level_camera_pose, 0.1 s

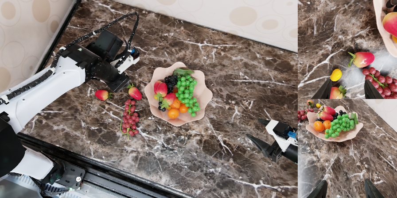R 338 597 77, -58 53 61, 65 -14 74, 58. L -97 647 264, 27 95 16, 65 -6 -76, 48. Camera 748, 0 96 28, 100 0 0
R585649269442553561565486574058 L476662316527595516565494424048

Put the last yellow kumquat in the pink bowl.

R584649269442553561565486574057 L470664314523597512555497416048
